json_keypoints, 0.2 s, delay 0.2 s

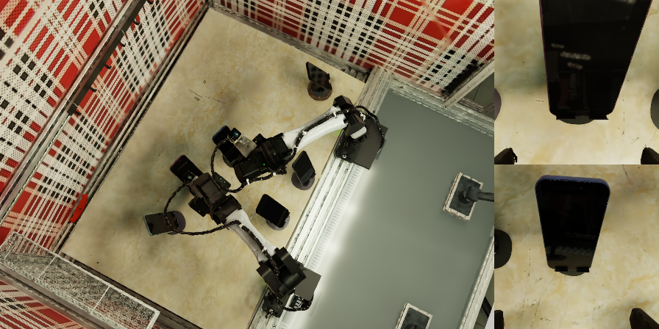R 311 -13 198, 54 -15 -83, -25 -97 2, 94. L 380 147 132, 50 -19 -84, -22 -97 9, 93. Camera 125 331 1563, 11 -22 -97, -89 -46 0
{"right": {"points": [245.7, 5.8, 297.5, 324.7, 42.3, 197.2, 296.7, -67.8, 199.5]}, "left": {"points": [319.8, 169.9, 233.7, 367.7, 92.3, 137.5, 392.1, 201.7, 127.3]}}

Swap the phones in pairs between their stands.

{"right": {"points": [245.5, 6.0, 297.7, 324.5, 42.6, 197.4, 296.5, -67.7, 199.7]}, "left": {"points": [335.9, 166.3, 242.7, 386.8, 81.8, 153.8, 414.8, 191.1, 138.8]}}
